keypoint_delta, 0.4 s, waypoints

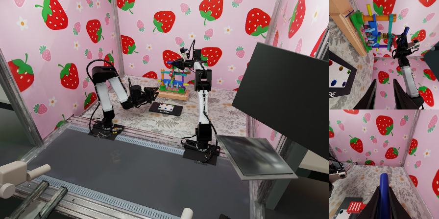R 65 587 1424, -96 9 27, 26 -2 96, 19. L -50 699 1213, 70 -2 71, -1 -100 -3, 35. Camera 872, 0 58 82, 100 0 0

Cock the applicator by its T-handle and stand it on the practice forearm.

R501505500504499516494501479 L500500500500505500499496500
